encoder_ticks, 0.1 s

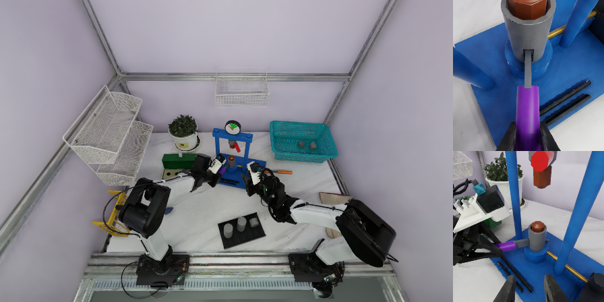R joints 43 84 32 37 10 3, 327 -36 158, 81 52 -26, 54 -84 0, 29. L joints -23 99 53 0 13 15, 384 91 66, 51 -48 -71, -69 -72 -1, 20. Camera -117 57 869, 63 -1 -77, -1 -100 0
2539,2999,2408,2470,2162,2078,29,1784,3179,2646,2048,2201,2217,20

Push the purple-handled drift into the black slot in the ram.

2539,2999,2408,2470,2162,2078,28,1774,3206,2682,2039,2194,2207,0
